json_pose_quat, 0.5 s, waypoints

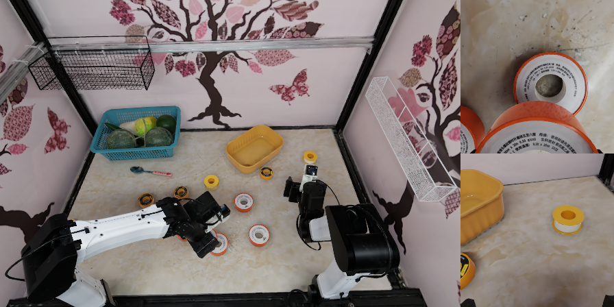R 385 -320 96, 93 -14 -34, -16 -99 -4, 88. L 183 26 87, 15 -20 -97, -81 -58 0, 67. Camera -131 -61 875, 64 0 -76, -2 -100 -2
{"right": {"position": [0.385, -0.320, 0.096], "rotation": [0.030, 0.816, -0.076, 0.572], "gripper": 0.088}, "left": {"position": [0.183, 0.026, 0.087], "rotation": [0.056, 0.883, -0.452, 0.113], "gripper": 0.067}}

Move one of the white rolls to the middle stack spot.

{"left": {"position": [0.188, 0.001, 0.082], "rotation": [0.057, 0.868, -0.482, 0.104], "gripper": 0.058}}
